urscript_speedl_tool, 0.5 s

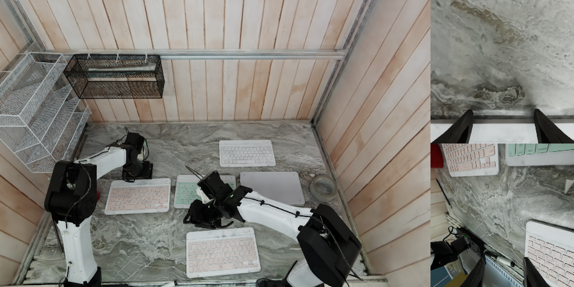R -76 795 312, -64 77 -2, 77 64 1, 41. L -307 892 546, -1 97 22, 100 0 4, 69. Camera 908, 0 78 63, 100 0 0

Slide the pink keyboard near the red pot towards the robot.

speedl(in_tool([0.000, 0.000, 0.000, 0.00, 0.00, 0.00]), a=5) # right
rq_move(141) # right
speedl(in_tool([-0.139, 0.003, -0.028, -0.01, 0.00, 0.04]), a=5) # left
rq_move(67) # left
